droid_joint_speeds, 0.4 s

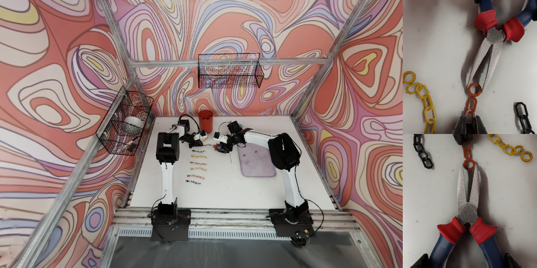R joints 30 129 92 -26 -25 -39, 420 17 25, 16 57 -80, 96 -27 0, 66. L joints -4 133 96 -44 44 77, 452 150 14, 5 -70 -71, -100 -9 1, 9. Camera -154 115 880, 63 3 -78, 0 -100 -4

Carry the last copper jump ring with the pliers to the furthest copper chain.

[0.00, 0.00, 0.01, -0.01, -0.01, 0.00, 0.13, 0.00, 0.00, 0.00, 0.00, 0.00, 0.00, 0.94]
